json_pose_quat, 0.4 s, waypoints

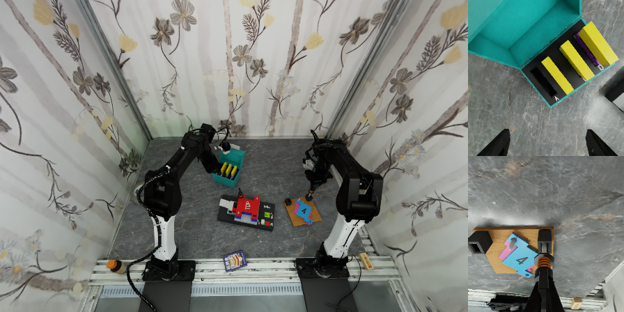R 321 -334 119, -16 -2 -99, 19 -98 -1, 7. L 430 149 155, 21 -18 -96, -87 -48 -11, 78. Camera -130 52 908, 63 -1 -78, -2 -100 0
{"right": {"position": [0.321, -0.334, 0.119], "rotation": [0.004, 0.992, 0.093, -0.082], "gripper": 0.007}, "left": {"position": [0.430, 0.149, 0.155], "rotation": [0.021, 0.848, -0.512, 0.139], "gripper": 0.078}}

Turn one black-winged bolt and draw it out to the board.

{"right": {"position": [0.324, -0.334, 0.115], "rotation": [0.011, 0.991, 0.098, -0.095], "gripper": 0.000}, "left": {"position": [0.430, 0.149, 0.154]}}
